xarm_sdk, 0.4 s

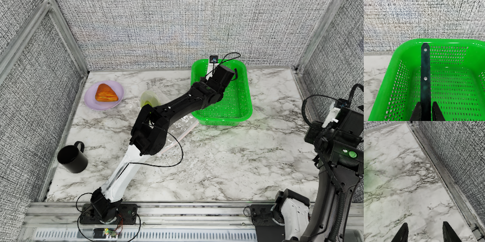R 214 -412 235, 69 -32 -65, -42 -91 0, 36. L 536 -82 156, 89 1 -45, 0 -100 -1, 11. Camera -174 17 863, 56 3 -83, 1 -100 -3
right.set_servo_cartesian([214.4, -411.6, 235.4, -179.8, -49.8, -24.8])
right.set_gripper_position(334)
left.set_servo_cartesian([535.9, -81.7, 155.9, -178.1, -63.4, -1.5])
left.set_gripper_position(106)

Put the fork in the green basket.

right.set_servo_cartesian([214.4, -411.6, 235.3, -179.8, -49.7, -24.7])
right.set_gripper_position(337)
left.set_servo_cartesian([536.3, -98.9, 98.5, -177.7, -57.7, -6.6])
left.set_gripper_position(36)
